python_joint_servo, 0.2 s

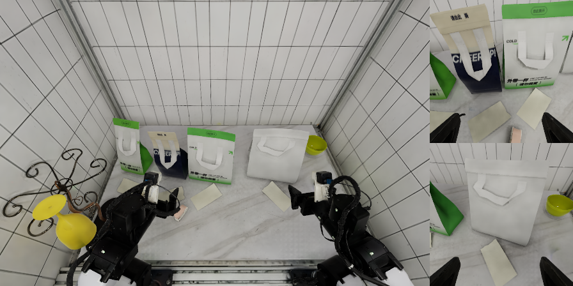R joints 19 28 26 -20 11 4, 249 -246 213, 92 14 -37, 15 -99 0, 89. L joints -19 28 28 -24 -5 -3, 243 231 215, 89 -22 -40, -25 -97 0, 88. Camera -50 59 803, 64 0 -77, 0 -100 0
right.servo_j([0.337, 0.483, 0.460, -0.357, 0.187, 0.076])
right.gripper.move(0.089)
left.servo_j([-0.336, 0.480, 0.490, -0.422, -0.095, -0.054])
left.gripper.move(0.088)

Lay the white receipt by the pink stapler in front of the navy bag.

left.servo_j([-0.357, 0.495, 0.474, -0.375, -0.147, -0.081])
left.gripper.move(0.089)
